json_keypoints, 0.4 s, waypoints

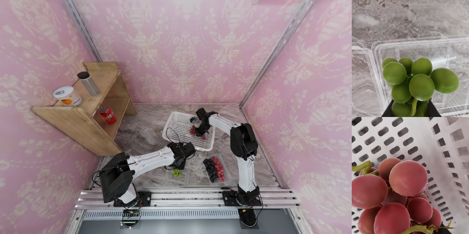R 417 -123 21, 11 9 -99, 67 -74 1, 45. L 168 63 66, 12 0 -99, -28 -96 -3, 33. Camera -53 66 798, 63 0 -77, 0 -100 0
{"right": {"points": [403.2, -134.3, 139.5, 394.7, -98.9, 20.6, 438.4, -147.1, 20.9]}, "left": {"points": [153.6, 63.1, 185.4, 160.1, 37.1, 65.4, 175.2, 88.2, 67.0]}}

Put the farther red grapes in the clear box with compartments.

{"right": {"points": [404.9, -136.8, 146.0, 400.2, -110.0, 26.3, 434.8, -148.7, 27.5]}, "left": {"points": [152.9, 62.0, 143.4, 157.2, 26.4, 24.1, 177.2, 90.4, 24.6]}}
